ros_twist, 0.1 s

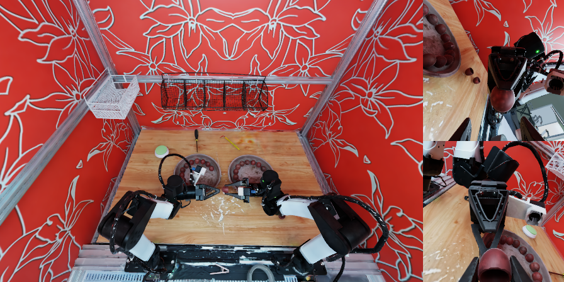R 244 -10 166, 3 100 -7, 87 1 49, 29. L 241 39 156, 9 -100 -3, -44 -7 90, 51. Camera -92 60 861, 66 0 -75, 1 -100 1

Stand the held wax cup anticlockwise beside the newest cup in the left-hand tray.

right_twist: {linear: {x: -0.003, y: 0.001, z: -0.002}, angular: {x: 0.00, y: 0.00, z: 0.00}}
right_gripper: {position: 0.024}
left_twist: {linear: {x: 0.000, y: 0.003, z: 0.004}, angular: {x: 0.00, y: -0.04, z: -0.01}}
left_gripper: {position: 0.052}
